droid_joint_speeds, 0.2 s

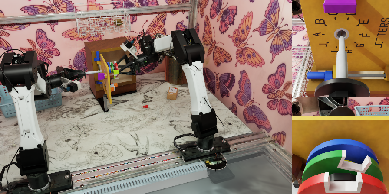R joints 10 118 93 -33 -73 -57, 419 -65 211, -2 97 -23, 100 2 0, 71. L joints -5 108 53 54 67 92, 415 113 210, 32 -95 0, 0 0 -100, 22. Camera -685 148 715, 82 -26 -51, -30 -95 0

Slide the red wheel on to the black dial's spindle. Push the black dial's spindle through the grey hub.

[0.01, 0.01, -0.01, 0.05, 0.01, 0.03, 0.27, -0.02, 0.01, 0.01, 0.00, -0.02, 0.00, 0.80]
